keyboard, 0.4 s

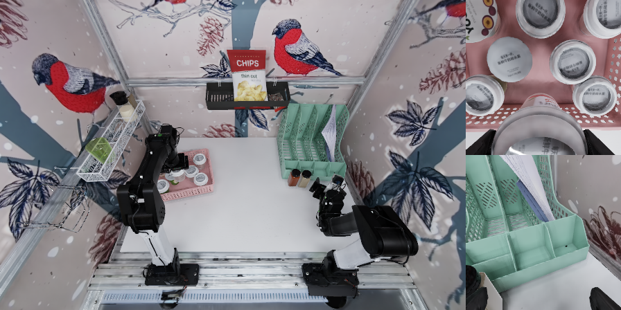R 436 760 472, 38 21 90, 91 9 -41, 85. L -262 702 514, -4 98 21, 98 0 19, 72. Camera 878, -1 76 65, 100 1 0

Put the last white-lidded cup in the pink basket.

L> f63 s7 x4
